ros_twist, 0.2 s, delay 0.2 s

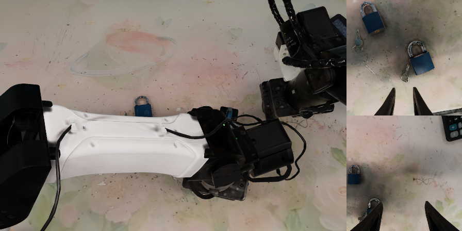R 306 -207 122, 40 7 -91, 17 -99 0, 68. L 177 -75 65, 32 -5 -95, -22 -98 -2, 29. Camera -117 -12 716, 56 2 -83, 2 -100 -1

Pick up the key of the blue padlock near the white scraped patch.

right_twist: {linear: {x: 0.000, y: 0.000, z: 0.000}, angular: {x: 0.00, y: 0.00, z: 0.00}}
right_gripper: {position: 0.068}
left_twist: {linear: {x: 0.002, y: -0.003, z: 0.004}, angular: {x: -0.02, y: -0.01, z: 0.00}}
left_gripper: {position: 0.028}
